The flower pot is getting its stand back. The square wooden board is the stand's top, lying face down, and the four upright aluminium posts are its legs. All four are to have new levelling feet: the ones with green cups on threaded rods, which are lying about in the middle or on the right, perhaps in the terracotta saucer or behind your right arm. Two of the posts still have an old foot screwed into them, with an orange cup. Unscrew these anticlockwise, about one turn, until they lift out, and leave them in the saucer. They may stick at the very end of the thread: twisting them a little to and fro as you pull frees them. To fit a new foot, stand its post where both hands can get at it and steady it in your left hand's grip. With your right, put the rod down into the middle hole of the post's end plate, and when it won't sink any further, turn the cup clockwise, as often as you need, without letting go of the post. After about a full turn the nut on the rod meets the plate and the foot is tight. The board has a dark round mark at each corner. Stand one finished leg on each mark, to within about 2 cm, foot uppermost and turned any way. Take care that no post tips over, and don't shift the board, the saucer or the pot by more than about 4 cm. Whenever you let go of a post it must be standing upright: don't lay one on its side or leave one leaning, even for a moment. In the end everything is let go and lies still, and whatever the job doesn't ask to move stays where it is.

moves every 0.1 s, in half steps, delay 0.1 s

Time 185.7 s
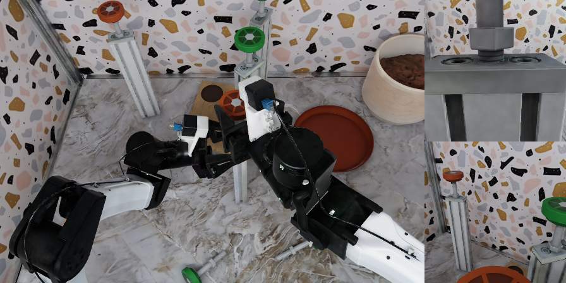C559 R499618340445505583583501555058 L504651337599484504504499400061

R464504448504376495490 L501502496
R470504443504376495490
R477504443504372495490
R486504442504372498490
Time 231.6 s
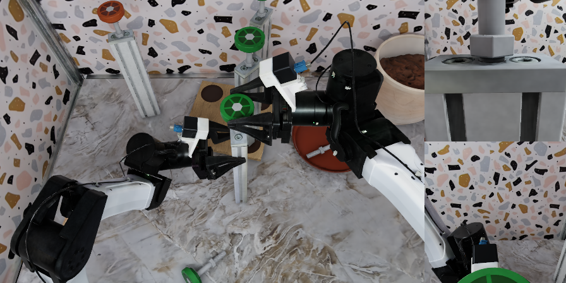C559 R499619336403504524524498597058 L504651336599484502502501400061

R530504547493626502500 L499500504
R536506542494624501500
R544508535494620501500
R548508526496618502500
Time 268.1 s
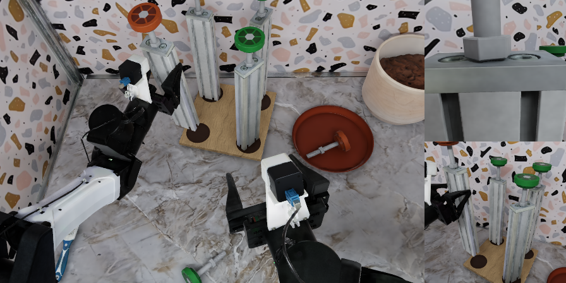C559 R508614305474511596596498526086 L471628370550476583586501448061

L592342284574592498490
L589368294568596499490
L586390302564598501490
L577412323560596500490
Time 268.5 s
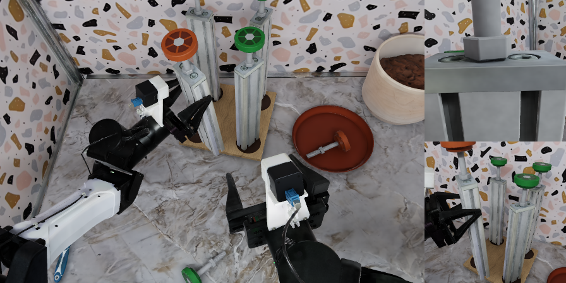C559 R508614305474511596596498526086 L488628351583476551553505416061

L569436347556592499490
L554448391551572496490
L537446423547552490490
L517422443549530482490
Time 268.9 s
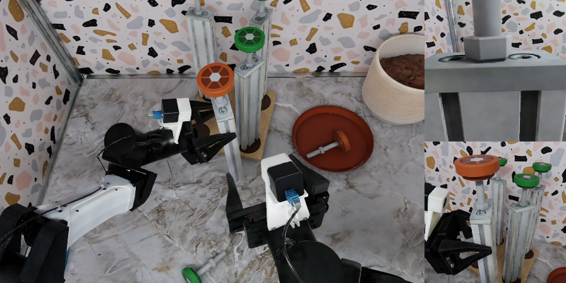C559 R508614305474511596596498526086 L500637339597480513514505401061

L504402455551516476490
L495392464549506474490
L490392470546500475490
L489396472545498476490
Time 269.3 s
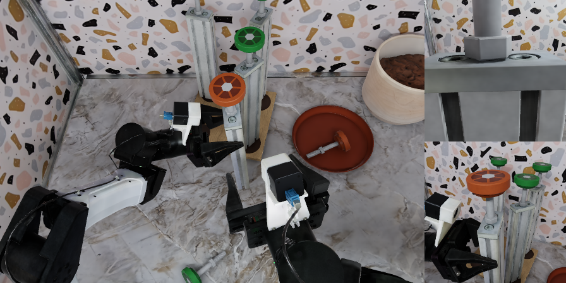C559 R508614305474511596596498526086 L502637337598479505506507400061

L488398473542496477490
L489402474541496478490
L488402476540496477490
L488418476542496477490
L488434476544496475490
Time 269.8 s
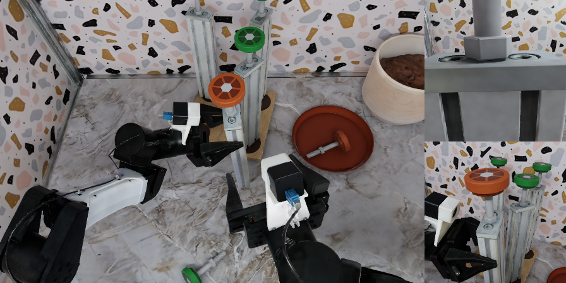C559 R508614305474511596596498526086 L502637337598478504506508401061

L490456480538494479490
L494478485528494483490
L494484488522496487490
L494484485518496489490
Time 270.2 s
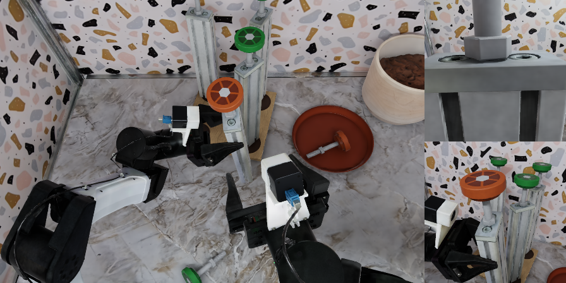C559 R508614305474511596596498526086 L503639338597476503506513401061

L493482482517496490490
L492478481517498490490
L495486484513498492490
L498496486508500496490
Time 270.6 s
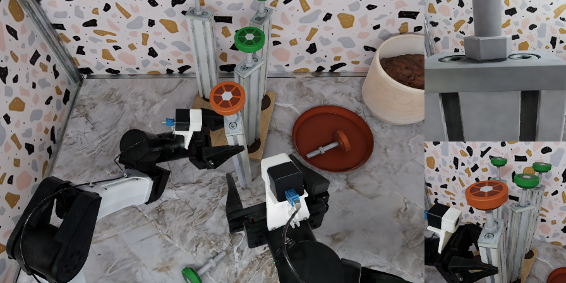C559 R508614305474511596596498526086 L503642338597478503505510401061

L500512487502500501490
L501524488496502505490
L503534490490504507490
L503540490488504509490
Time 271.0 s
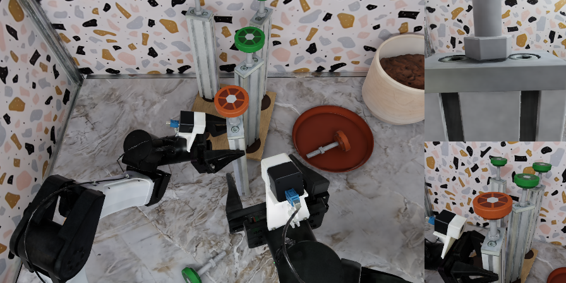C559 R508614305474511596596498526086 L504649338598483503503501400061

L501522488496502505490
L498502486
L498502486
L498502486
L498504486
L498502486
L497502488
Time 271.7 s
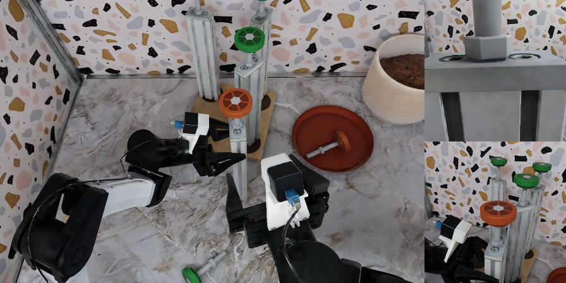C559 R508614305474511596596498526086 L504652338599484502502499400061

L499502492
L498502496
hold
hold
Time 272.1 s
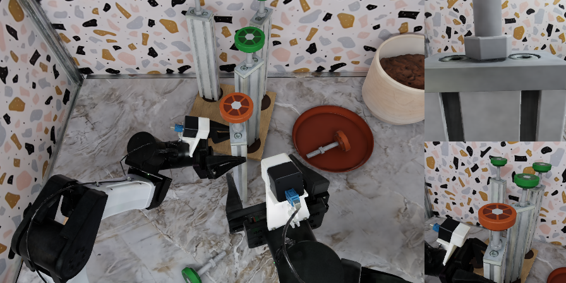C559 R508614305474511596596498526086 L504652337599484502502501400061

hold
R496494509502506501500
R490488520504514501500
R483482540508528503500
R479472552510538507500
R481470568512550511500
R483474577513556512500
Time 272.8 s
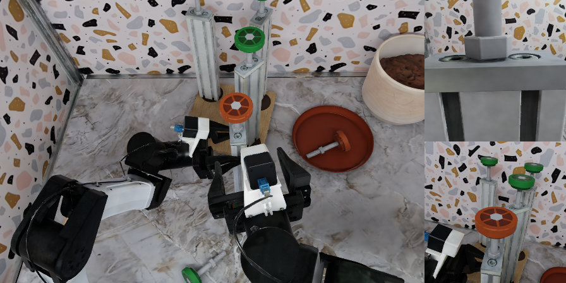C559 R503614312489510599599495511086 L504652337599484502503501400061

R491490586512560511500
R496504589510560510500
R507512585508558509500
R513516582507556510500
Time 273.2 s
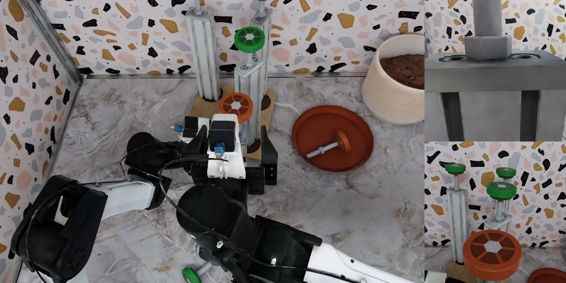C559 R499617328518506598598494482086 L504652337599484502503501400061

R519512564507546510500
R520510550507538508500
R518506529505526504500
R511500518505518504500
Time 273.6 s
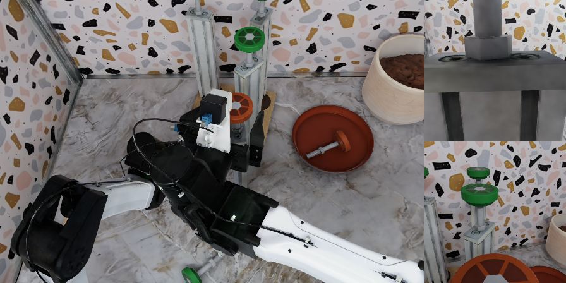C559 R501620338538504592592498462086 L504652337599484502503501400061

R504498511503510502500
R500496507502506504500
R498496506502504504500
R499496504
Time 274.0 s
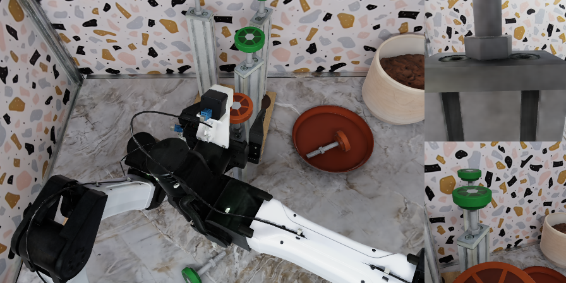C559 R501619339541504591591500459086 L504652337599484502503501400061

hold
R500502503
hold
hold
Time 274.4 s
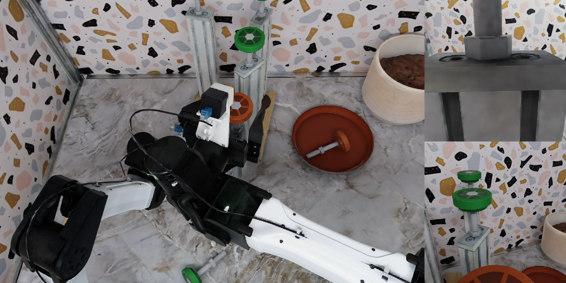C559 R501619339541504591591500459086 L504652337599484502503501400061

hold
hold
hold
hold
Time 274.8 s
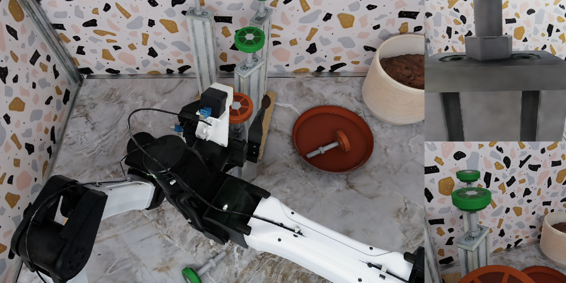C559 R501620340542504591591500458086 L504652337599484502502500400061

R500500500500500500460
R500500500500500500460
R500500500500500500460
R499500502500498500460
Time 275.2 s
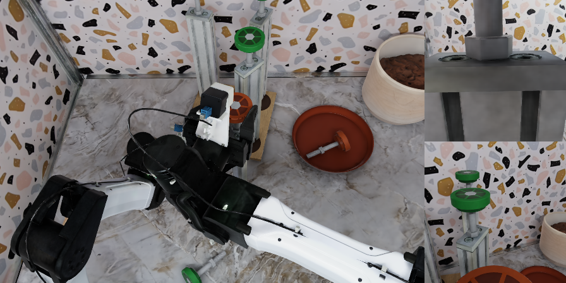C559 R501619339542504590591500458058 L504652337599484502503500400061

R499500502500500500460
R499500502500500500460
R496500502500492500490
R493498502500484503490
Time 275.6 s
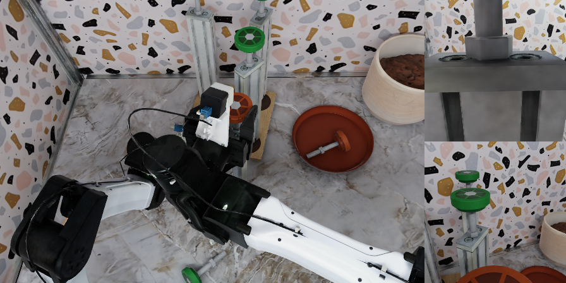C559 R501619339542504590591500458058 L504652337599484502503500400061

R488492506502464501490
R481486508503444502490
R466486505503408500490
R452486501505382496490
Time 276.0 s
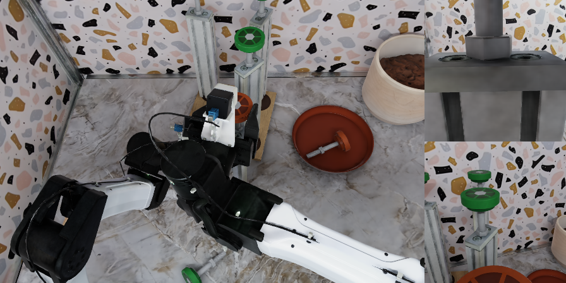C559 R501619340525504597597500475058 L504652337599484503503500400061

R449494492502370497490
R446500482501368496490
R448502473501372496490
R452504464504374495490 L501502496
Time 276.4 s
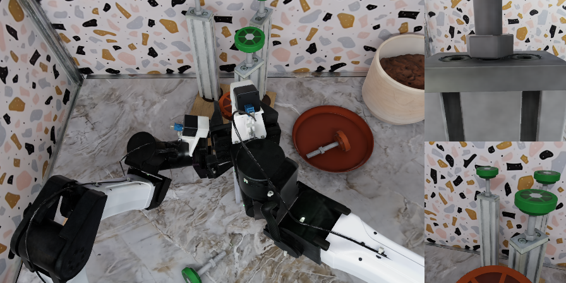C559 R500619341469506595595501531058 L504652338599484504504499400061

R456504455504376495490 L499502494
R461506448506378495490 L500502493
R466504442506376495490 L500502493503506500490
R471504438508376496490 L500502493
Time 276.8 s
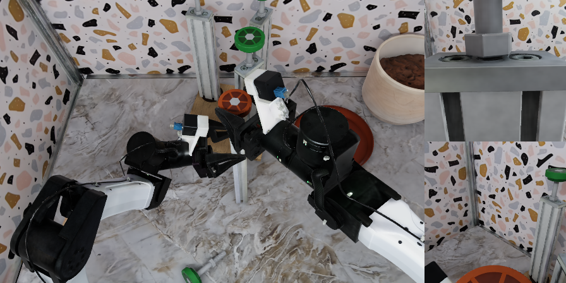C559 R499619340425506566566502575058 L504652337599484504504499400061

R477504440507374498490
R485504439507372498490
R494506441507376500490
R503506442505384504490
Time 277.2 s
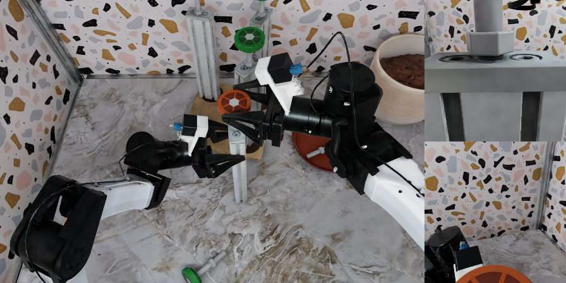C559 R498619339402505517517503598058 L503652337599484504503499400061

R504506455505412504490
R504508471503440502490
R503506480503466500490
R503506490503482500490 L502500504
